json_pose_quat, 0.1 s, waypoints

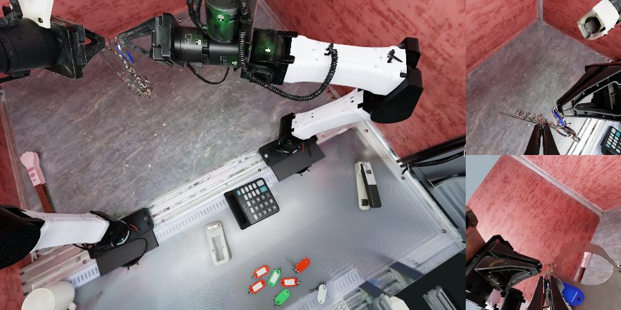R 212 -5 422, 53 84 6, 47 -23 -85, 2. L 216 42 436, 48 -58 -66, -77 -64 0, 2. Camera -142 -30 714, 27 -12 -95, -47 -88 -2
{"right": {"position": [0.212, -0.005, 0.422], "rotation": [0.619, -0.685, 0.006, -0.385], "gripper": 0.002}, "left": {"position": [0.216, 0.042, 0.436], "rotation": [0.175, 0.824, -0.387, 0.375], "gripper": 0.002}}

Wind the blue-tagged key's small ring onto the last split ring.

{"right": {"position": [0.206, -0.006, 0.440], "rotation": [0.636, -0.658, -0.004, -0.404], "gripper": 0.000}, "left": {"position": [0.215, 0.045, 0.438], "rotation": [0.177, 0.822, -0.386, 0.379], "gripper": 0.000}}
